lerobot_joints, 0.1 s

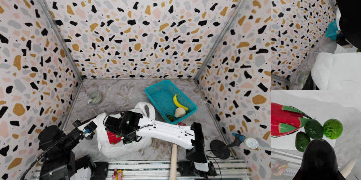R joints 74 119 115 -86 13 50, 149 67 167, 22 -5 -97, 38 -91 14, 41. L joints 24 19 39 -38 56 52, 184 235 302, 82 -54 -17, -53 -61 -59, 6. Camera -54 60 794, 64 -2 -77, -1 -100 1
{"right_j1.pos": 73.7, "right_j2.pos": 118.9, "right_j3.pos": 115.5, "right_j4.pos": -85.9, "right_j5.pos": 13.0, "right_j6.pos": 49.9, "right_grip.pos": 39, "left_j1.pos": 23.8, "left_j2.pos": 19.4, "left_j3.pos": 38.5, "left_j4.pos": -37.7, "left_j5.pos": 55.6, "left_j6.pos": 51.8, "left_grip.pos": 6}

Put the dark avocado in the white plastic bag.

{"right_j1.pos": 72.6, "right_j2.pos": 122.2, "right_j3.pos": 109.8, "right_j4.pos": -83.2, "right_j5.pos": 13.9, "right_j6.pos": 51.4, "right_grip.pos": 30, "left_j1.pos": 23.8, "left_j2.pos": 19.4, "left_j3.pos": 38.5, "left_j4.pos": -37.9, "left_j5.pos": 55.5, "left_j6.pos": 52.0, "left_grip.pos": 0}
